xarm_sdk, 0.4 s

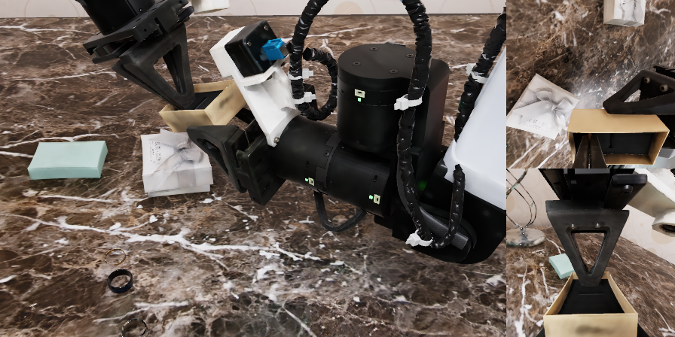R 266 46 110, 61 78 -11, 78 -59 21, 46. L 287 79 124, -12 -47 -87, -61 -66 44, 2. Camera -146 9 397, 76 0 -65, 0 -100 -1
right.set_servo_cartesian([266.3, 46.1, 109.7, 117.8, -76.6, 114.7])
right.set_gripper_position(411)
left.set_servo_cartesian([286.5, 79.3, 124.0, 153.2, -11.8, -36.6])
left.set_gripper_position(18)

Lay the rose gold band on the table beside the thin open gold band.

right.set_servo_cartesian([265.4, 46.6, 109.3, 117.3, -76.6, 115.1])
right.set_gripper_position(391)
left.set_servo_cartesian([288.2, 88.3, 143.9, 152.8, -11.9, -36.5])
left.set_gripper_position(0)
